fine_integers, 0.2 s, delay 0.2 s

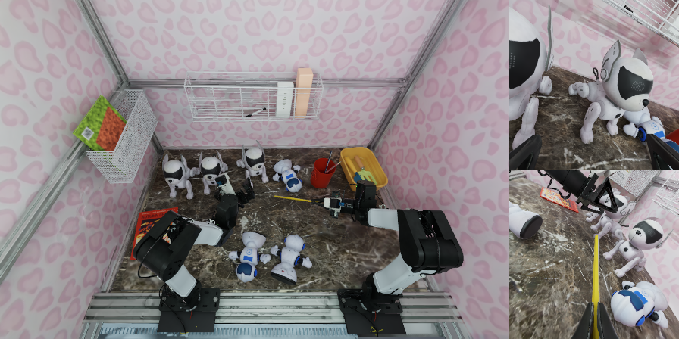R 317 -152 126, 26 95 -19, 86 -14 49, 6. L 389 157 144, 98 -9 -18, -1 -90 43, 97. Camera -116 70 884, 62 2 -79, 1 -100 -1
31729,-15236,12625,-12964,-16673,-16046,559,38886,15748,14374,21443,3849,17509,9680

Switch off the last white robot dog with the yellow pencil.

31734,-15234,12630,-12968,-16671,-16034,0,41780,12321,15103,20449,4639,16214,9677
